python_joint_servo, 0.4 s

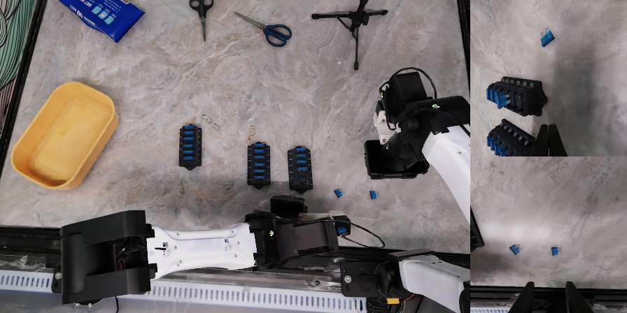R joints 9 78 58 -72 1 8, 208 -273 106, -2 -3 -100, 2 -100 3, 30. L joints -81 111 67 -20 -30 19, 150 -110 41, 56 -31 -77, -82 -5 -57, 0. Camera -2 -5 845, 31 3 -95, 1 -100 -3
right.servo_j([0.156, 1.368, 1.019, -1.257, 0.018, 0.144])
right.gripper.move(0.030)
left.servo_j([-1.410, 1.938, 1.169, -0.342, -0.518, 0.331])
left.gripper.move(0.000)

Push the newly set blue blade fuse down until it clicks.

right.servo_j([0.160, 1.359, 1.017, -1.254, 0.029, 0.150])
right.gripper.move(0.029)
left.servo_j([-1.393, 1.965, 1.167, -0.244, -0.557, 0.324])
